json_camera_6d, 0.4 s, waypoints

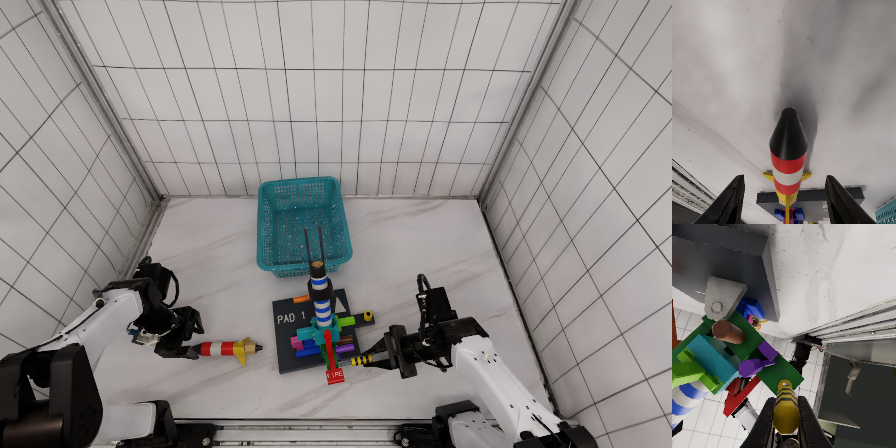R 71 292 749, -85 36 39, 19 89 -42, 15. L -337 288 835, 31 62 72, 0 -76 65, 55. Camera 886, 0 -65 -76
{"right": {"position": [0.071, 0.292, 0.749], "rotation": [0.497, 0.278, 0.822, 0.191, 0.889, -0.417], "gripper": 0.015}, "left": {"position": [-0.337, 0.288, 0.835], "rotation": [-0.951, 0.202, 0.233, -0.001, -0.759, 0.651], "gripper": 0.055}}

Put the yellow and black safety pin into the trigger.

{"right": {"position": [0.067, 0.292, 0.749], "rotation": [0.491, 0.278, 0.826, 0.188, 0.891, -0.412], "gripper": 0.000}, "left": {"position": [-0.337, 0.288, 0.835], "rotation": [-0.951, 0.202, 0.233, -0.002, -0.759, 0.651], "gripper": 0.056}}
